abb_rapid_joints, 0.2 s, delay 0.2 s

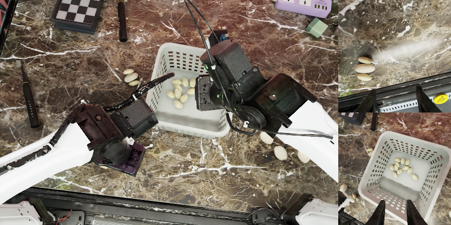R joints 42 79 72 -50 6 32, 278 -84 215, 48 29 -83, 18 -96 -23, 29. L joints -51 84 59 -63 3 -32, 142 100 95, -4 -6 -100, -35 -94 7, 54. Camera -10 -7 883, 33 0 -94, -1 -100 -1
T_ROB_R: MoveAbsJ [41.6,78.7,72.2,-49.6,5.6,31.9], vmax, fine, tool0;
T_ROB_R: g_MoveTo 29.0;
T_ROB_L: MoveAbsJ [-51.3,84.3,59.0,-62.9,3.2,-32.4], vmax, fine, tool0;
T_ROB_L: g_MoveTo 54.1;

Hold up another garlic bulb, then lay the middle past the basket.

T_ROB_R: g_MoveTo 29.2;
T_ROB_L: MoveAbsJ [-39.0,90.3,60.6,-69.1,3.9,-17.9], vmax, fine, tool0;
T_ROB_L: g_MoveTo 54.5;
